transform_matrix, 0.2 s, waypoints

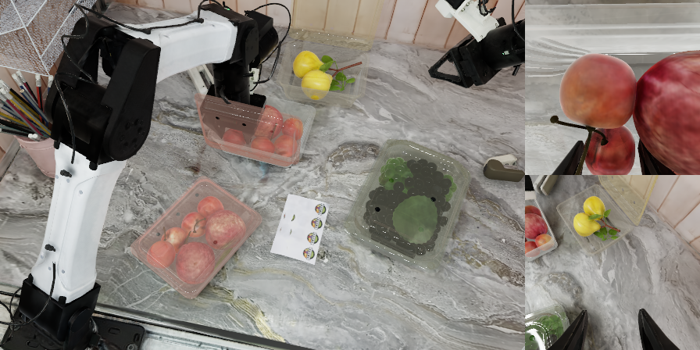R 508 -187 178, 37 54 -76, 81 -58 -2, 50. L 403 153 35, 0 0 -100, -10 -99 0, 49. Camera -111 6 720, 53 10 -84, 19 -98 1
right matrix: 0.448 0.813 0.371 0.508 0.608 -0.581 0.540 -0.187 0.655 -0.017 -0.755 0.178; gripper: 0.050
left matrix: 0.995 -0.102 0.003 0.403 -0.102 -0.995 0.003 0.153 0.002 -0.004 -1.000 0.035; gripper: 0.049

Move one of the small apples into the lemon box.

right matrix: 0.448 0.814 0.370 0.508 0.608 -0.581 0.541 -0.187 0.655 -0.017 -0.755 0.179
left matrix: 0.995 -0.101 -0.008 0.403 -0.101 -0.995 0.008 0.154 -0.009 -0.008 -1.000 0.032; gripper: 0.050
